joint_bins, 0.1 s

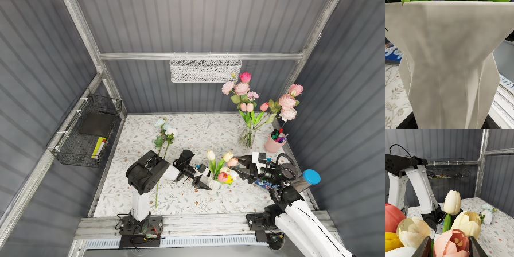R joints 15 32 19 23 -53 8, 172 -112 298, 34 94 10, 94 -34 0, 40. L joints -39 111 39 40 76 30, 168 -38 93, -45 -88 -12, -89 45 2, 61. Camera -122 65 891, 63 -2 -78, -3 -100 0

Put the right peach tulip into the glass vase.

128 128 128 128 128 127 0 128 128 128 128 128 128 122
